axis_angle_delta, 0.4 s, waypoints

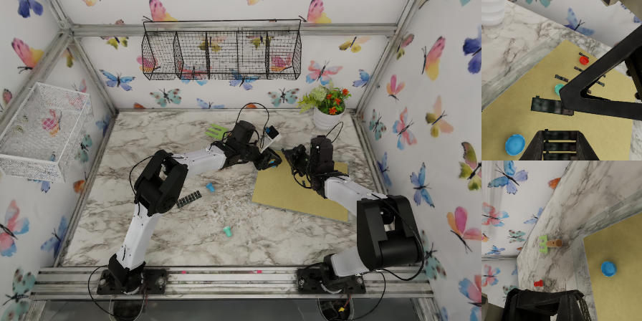R 397 -197 140, 77 40 -49, -25 -52 -82, 1. L 392 -159 110, 13 -87 -48, -92 -28 27, 31. Camera -142 -29 878, 57 0 -82, 0 -100 0

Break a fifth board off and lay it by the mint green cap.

right position: -4.2 -4.2 -5.8; rotation: 0.37 0.67 -0.64 21.5; gripper: 0.0
left position: -3.2 3.2 1.7; rotation: -0.39 -0.90 0.18 0.8; gripper: 2.0
